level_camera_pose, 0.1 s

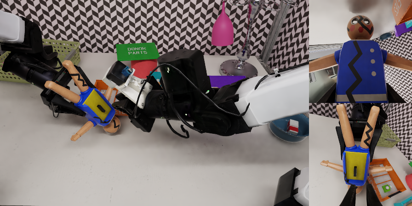R -68 324 379, -80 37 46, 33 -37 87, 17. L -152 353 413, 88 41 -25, 39 -31 86, 60. Camera 480, 2 65 76, 100 -3 0
R483581345420537546533463587017 L462588353588541475539469586060

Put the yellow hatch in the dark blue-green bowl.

R483581345420537547533463587018 L463583354591536478535465587019
